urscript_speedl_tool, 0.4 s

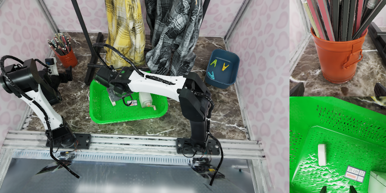R -107 728 403, -16 92 35, 89 -2 45, 31. L -447 785 597, 4 23 97, 100 -1 -4, 93. Camera 857, 2 88 47, 100 -2 0

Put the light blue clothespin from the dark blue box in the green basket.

speedl(in_tool([-0.076, 0.120, -0.035, 0.02, -0.02, 0.08]), a=5) # right
rq_move(169) # right
speedl(in_tool([0.000, 0.000, 0.000, 0.00, 0.00, 0.00]), a=5) # left
rq_move(1) # left
